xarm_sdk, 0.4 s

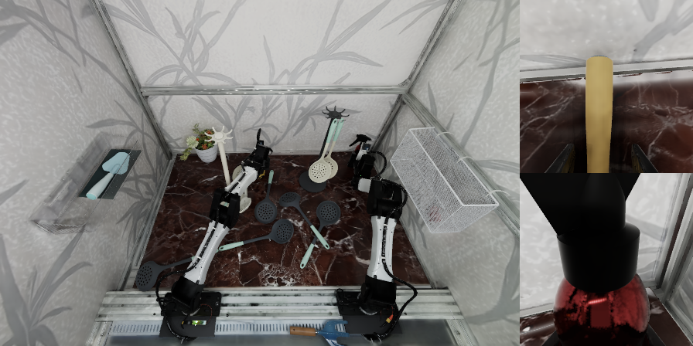R 687 -465 50, 95 -26 -14, -26 -96 0, 50. L 669 63 22, 79 -3 -61, -6 -100 -3, 44. Camera -122 60 869, 64 0 -77, 0 -100 -1
right.set_servo_cartesian([687.2, -464.7, 50.4, -178.5, -81.7, -16.7])
right.set_gripper_position(445)
left.set_servo_cartesian([669.5, 63.4, 21.7, -177.5, -52.0, -5.6])
left.set_gripper_position(393)

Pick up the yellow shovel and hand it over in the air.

right.set_servo_cartesian([687.2, -464.9, 47.5, -179.3, -81.3, -16.0])
right.set_gripper_position(82)
left.set_servo_cartesian([669.9, 64.9, 13.9, -179.3, -50.9, -4.7])
left.set_gripper_position(389)
